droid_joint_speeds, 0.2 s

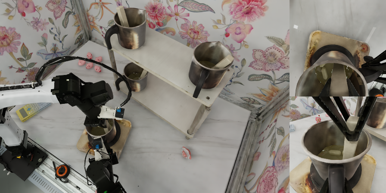R joints 68 69 15 35 23 7, 188 -20 126, 68 67 -31, 70 -71 1, 18. L joints -48 102 96 -69 7 16, 249 7 177, 8 -26 -96, -90 -43 4, 23. Camera 51 -301 880, 47 28 -84, 51 -86 0

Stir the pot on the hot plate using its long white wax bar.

[0.00, 0.00, 0.00, 0.00, 0.00, 0.00, 1.00, 0.36, -0.10, -0.11, -0.01, 0.04, 0.31, 1.00]
